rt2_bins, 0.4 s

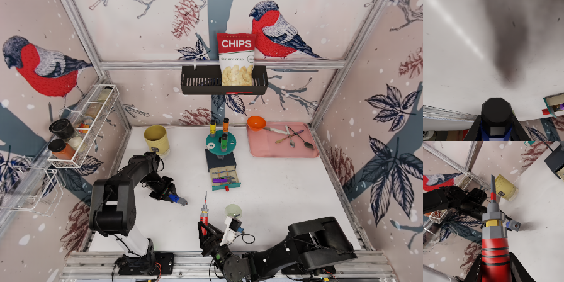R 91 87 170, 83 56 -2, 31 -48 -82, 26. L 240 228 66, -16 -47 -87, 88 -46 9, 26. Camera -131 57 885, 65 0 -76, 0 -100 0

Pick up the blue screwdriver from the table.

0 113 143 126 144 138 131 255 134 115 146 87 139 147 255
